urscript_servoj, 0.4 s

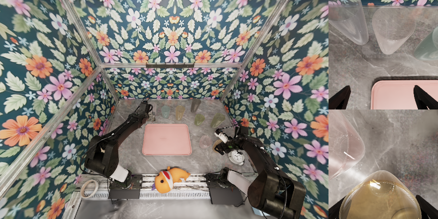R joints -22 66 37 -50 -15 -50, 202 -345 75, 26 15 -95, 49 -87 0, 92. L joints -18 93 66 -23 -11 -15, 421 197 150, 65 -1 -76, -1 -100 0, 92. Camera -46 64 803, 63 0 -78, -1 -100 0
servoj([-0.3869, 1.1444, 0.6522, -0.8723, -0.2573, -0.8750]) # right
rq_move(3) # right
servoj([-0.3195, 1.6180, 1.1485, -0.3966, -0.1904, -0.2566]) # left
rq_move(2) # left

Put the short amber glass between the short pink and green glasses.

servoj([-0.3626, 1.1605, 0.6193, -0.8204, -0.2492, -0.8323]) # right
rq_move(76) # right
servoj([-0.3149, 1.7123, 1.2252, -0.2599, -0.1988, -0.1999]) # left
rq_move(0) # left
